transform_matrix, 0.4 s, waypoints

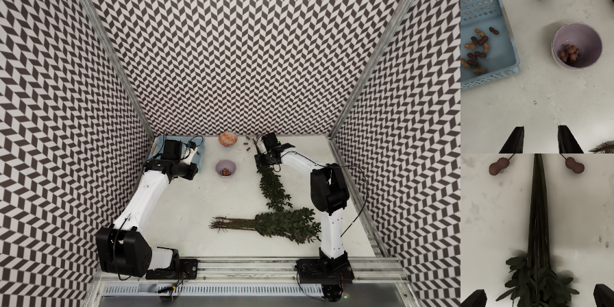R 486 -117 77, 47 9 -88, 22 -98 2, 94. L 350 237 203, 53 -22 -82, -37 -93 1, 31. Camera -115 55 888, 63 2 -78, 0 -100 -2
right matrix: 0.854 0.218 0.472 0.486 0.201 -0.976 0.087 -0.117 0.480 0.020 -0.877 0.077; gripper: 0.094
left matrix: 0.763 -0.372 0.528 0.350 -0.300 -0.928 -0.221 0.237 0.572 0.010 -0.820 0.203; gripper: 0.031

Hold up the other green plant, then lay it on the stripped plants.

right matrix: 0.900 0.227 0.372 0.459 0.212 -0.974 0.080 -0.123 0.380 0.007 -0.925 0.028; gripper: 0.095
left matrix: 0.764 -0.372 0.527 0.350 -0.302 -0.928 -0.217 0.237 0.570 0.007 -0.821 0.203; gripper: 0.032
